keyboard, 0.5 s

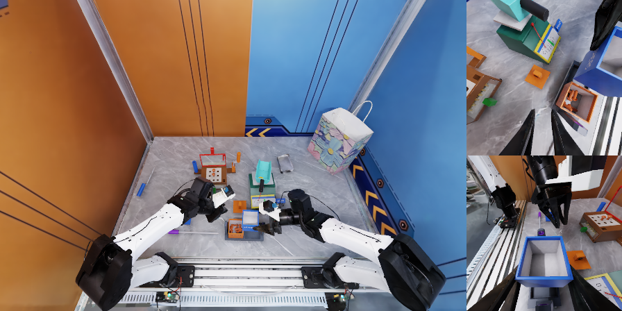R 89 745 299, -92 39 7, 8 1 100, 62. L -43 761 355, 57 77 29, 45 0 -89, 23. Camera 879, 0 76 64, 100 0 0

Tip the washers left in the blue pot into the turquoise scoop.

R> d9 f20 s1 x41 L> a1
